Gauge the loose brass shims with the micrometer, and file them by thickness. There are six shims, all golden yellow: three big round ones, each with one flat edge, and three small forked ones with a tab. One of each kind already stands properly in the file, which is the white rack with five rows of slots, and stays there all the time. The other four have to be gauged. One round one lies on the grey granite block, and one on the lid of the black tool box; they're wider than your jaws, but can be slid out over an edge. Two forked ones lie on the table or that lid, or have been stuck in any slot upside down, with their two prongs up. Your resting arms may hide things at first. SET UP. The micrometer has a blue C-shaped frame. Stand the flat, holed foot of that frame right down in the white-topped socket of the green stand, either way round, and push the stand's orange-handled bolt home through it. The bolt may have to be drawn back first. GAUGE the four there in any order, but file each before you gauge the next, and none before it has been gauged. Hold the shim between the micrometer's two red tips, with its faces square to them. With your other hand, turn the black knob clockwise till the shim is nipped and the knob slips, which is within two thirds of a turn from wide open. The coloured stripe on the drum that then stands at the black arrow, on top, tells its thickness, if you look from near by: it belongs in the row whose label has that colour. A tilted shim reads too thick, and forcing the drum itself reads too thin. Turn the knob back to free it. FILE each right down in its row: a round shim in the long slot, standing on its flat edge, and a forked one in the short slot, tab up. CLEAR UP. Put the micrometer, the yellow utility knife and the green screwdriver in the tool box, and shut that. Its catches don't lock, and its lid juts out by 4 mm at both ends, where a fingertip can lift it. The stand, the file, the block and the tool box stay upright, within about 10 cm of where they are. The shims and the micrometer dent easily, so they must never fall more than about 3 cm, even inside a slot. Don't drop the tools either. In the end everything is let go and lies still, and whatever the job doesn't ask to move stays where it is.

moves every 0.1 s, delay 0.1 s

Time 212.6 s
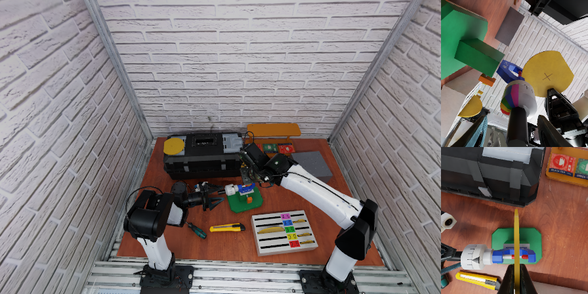C549 R526668356485585551596500528004 L499689346596506527492412547054

R506519497495500495497 L500498502503499500500
R508519496495500495497
R511518496495500495497
R512516495495500495497
R511516495495500495497
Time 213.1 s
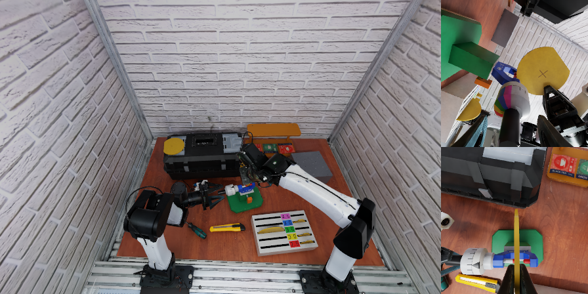C549 R525669356485585551596500528004 L499688346596505529492411544054

R510516493495500495497
R510516493495500495497
R511516494495500495497
R511516494495500495497
R510515493494499495497
R510513491494499495497
R508512490494499495497
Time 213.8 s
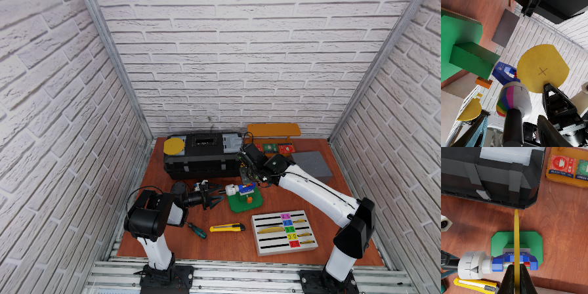C549 R525670357485584552596500527004 L499689346596505529492411544054

R508511490494499495497
R507511490494499495497
R506510490495499496497
R506510491495499496497
R507510491495499496497
R505504492496499497497
R503497492497499499497
R505492491498499500497
R507487490499499501497
R508484488
R509482487500499501497
R507484489
R499479500505500505497
R496471510511501507497
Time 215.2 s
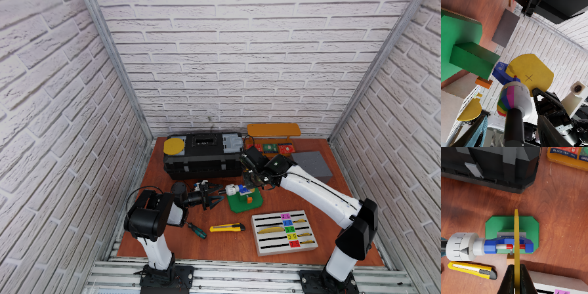C549 R529674350490591541595497530004 L499689346596505529492411544054

R493468515513502508497
R493468515513502508497
R493467516513502508497
R493468516513502508497
R493471516512502508497
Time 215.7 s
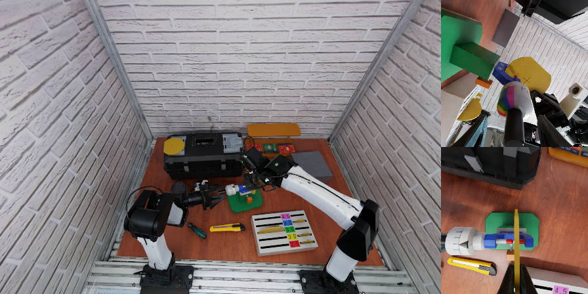C549 R530672350489590542595498531004 L499689346596505529492411544054

R492477516511502507497
R492484514508502505497
R493491511505501503497
R494496507503501502497
R494502503
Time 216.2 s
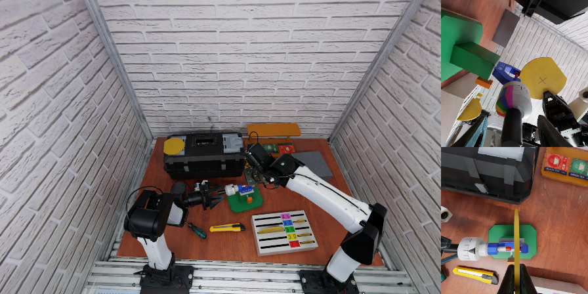C549 R529664353486584552596499528004 L499689346596506528492411544054

R495505500
R496506499
R496507498497499501497
R497507498497499501497
R497507498497499501497
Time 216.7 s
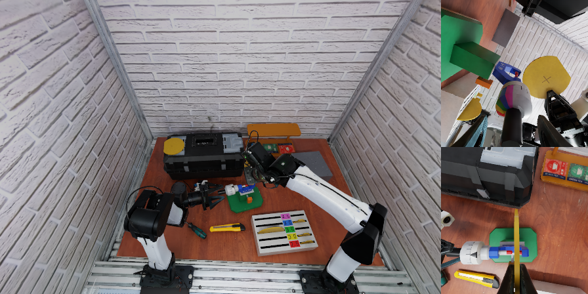C549 R529664354485583553596499528004 L499689346596506528492411545054

R497507498
R498506499
R499506499
R500505499
R501503499
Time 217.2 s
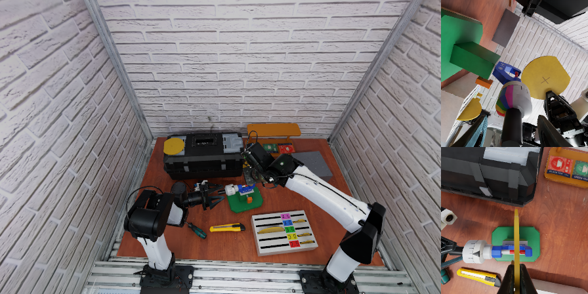C549 R528665354484584551596501529004 L499689346596506528492411545054

R502502499
R502502499
R501501500
hold
hold
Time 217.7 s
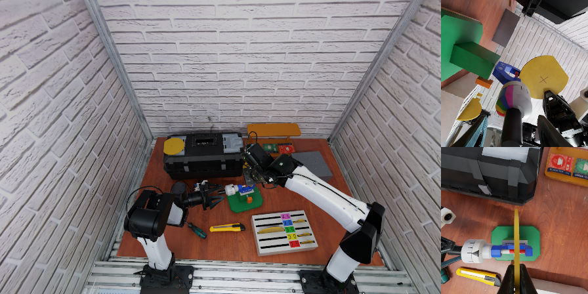C549 R528666353484585551596501529004 L499689346596506528492411545054

hold
R502500500
R503502500500500499497
R503504500
R503504500499500498497
R502502500
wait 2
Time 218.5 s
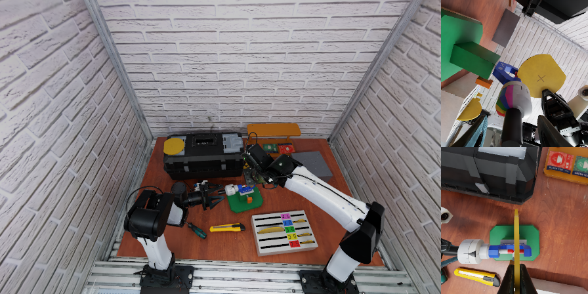C549 R528667354485585550596500528004 L499689346596506528492411545054

hold
R500502500
R500503500
R500504500499500498497
R500505500
R500507500498500498497
R500507500
R501508500498500498497
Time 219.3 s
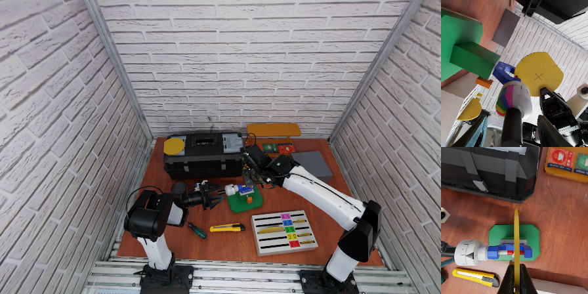C549 R528669354486586549596499528004 L499689346596506528492411545054

R501508500498500497497
R501508500498500497497
R501508500498500497497
R502505499
R502501499
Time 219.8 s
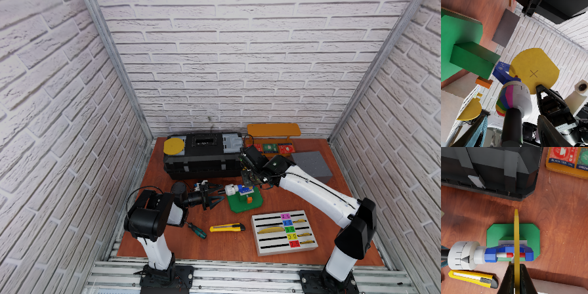C549 R528673354488587547596498528004 L499689346596506528492411545054

R503499499
R503500499
R503500499
R502499498
R502499499
R502499499
R502499499
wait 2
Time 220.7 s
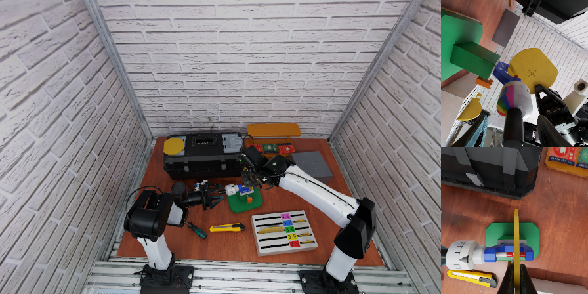C549 R528673354489588546596497528004 L499689346596506528492411545054

hold
R500498501
R500498501
hold
hold
L500500501500500500460
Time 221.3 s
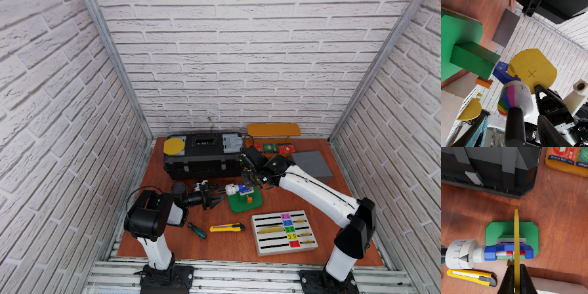C549 R528673354489588546596497528004 L499689346596506528492411545054

R502499501 L500500501500500500460
R502499502 L500500501521500506479
R502499501 L500501500541501512495
R502499501 L499501500559502517495
R502499501 L499502500568502520495
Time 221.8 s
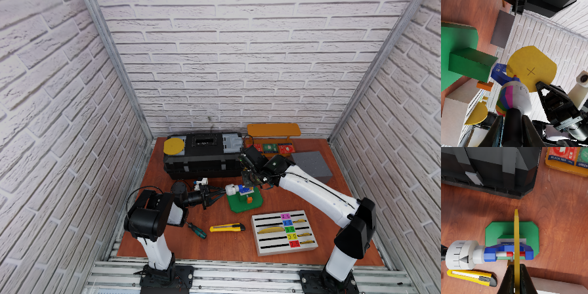C549 R528673354489588546596497528004 L499688346596505529499402519019

R502499501 L500502499573502521505
R502499501 L500503498575503522500
L500503498575503523500
L500504497576503523500
L500505497576503523500
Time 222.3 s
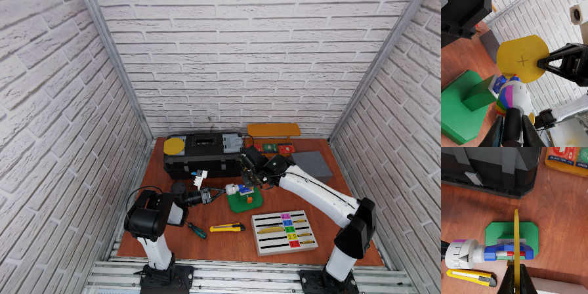C549 R528673354489588546596497528004 L500688346595502530520420444019

L500505497575503523500
L499506498575503523500
L499506498575502523500
L499506499575502523500
L499506500575502523500
